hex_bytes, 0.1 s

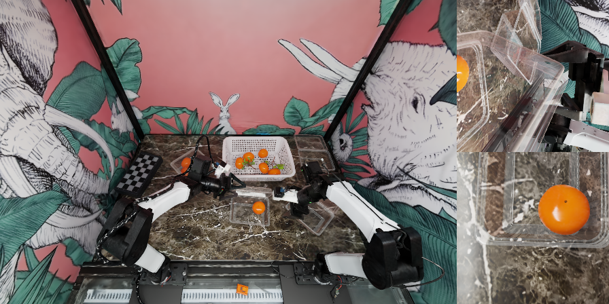R 239 752 340, -51 86 3, 7 1 100, 80. L 50 696 385, 94 35 -1, 35 -94 -3, 79. Camera 882, 1 77 64, 100 -1 0

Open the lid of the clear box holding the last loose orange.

81380C7D97E37D97FE2688A981D7F380D8007FF26B
